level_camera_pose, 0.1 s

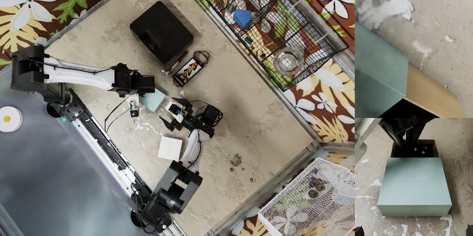R -36 865 114, -77 38 52, 57 1 82, 94. L -183 891 201, -3 99 12, -99 -1 -11, 9. Camera 924, 0 100 9, 100 0 0
R491716279423538552557501582094 L454723300497599512401499489009

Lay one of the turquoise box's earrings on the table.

R491716279423538552557501582095 L454717299497599512401499489000
